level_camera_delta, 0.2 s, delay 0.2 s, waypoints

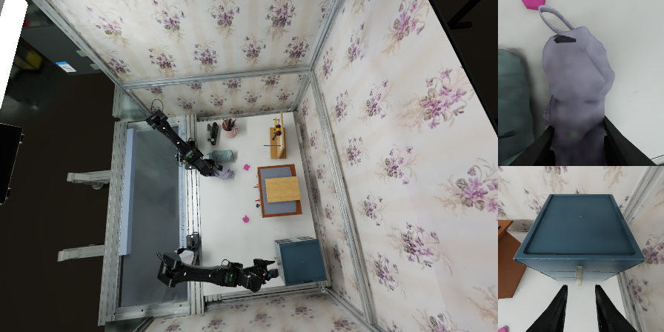R 113 1066 -211, 84 53 11, 13 0 -99, 35. L -229 1244 315, 43 90 -10, -21 -1 -98, 50. Camera 1279, 0 96 27, 100 0 0

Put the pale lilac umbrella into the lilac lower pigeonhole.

R500500500500500500501 L503483500501500500480
